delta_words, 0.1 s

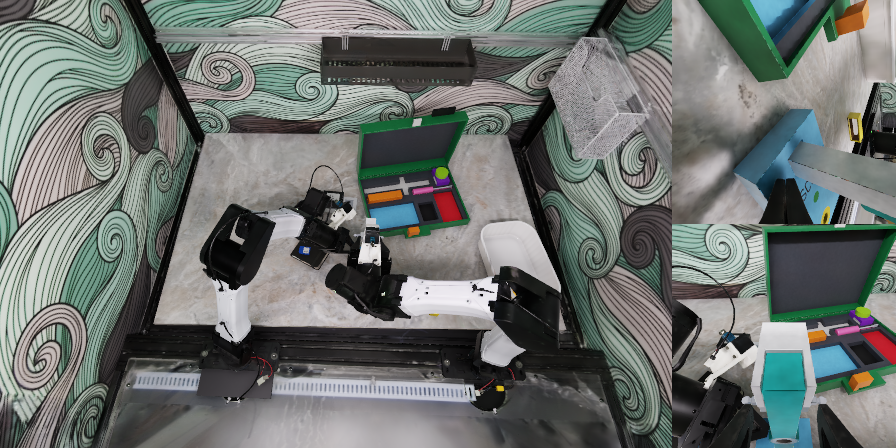R 75 788 411, 9 27 96, 100 0 -9, 45. L 43 919 450, 79 60 -13, 51 -76 -39, 0. Camera 956, -1 86 51, 100 1 0

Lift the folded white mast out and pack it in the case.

R left 1 down 1 tipaway 0 open 1 L left 2 down 7 near 1 ccw 1 tipleft 2
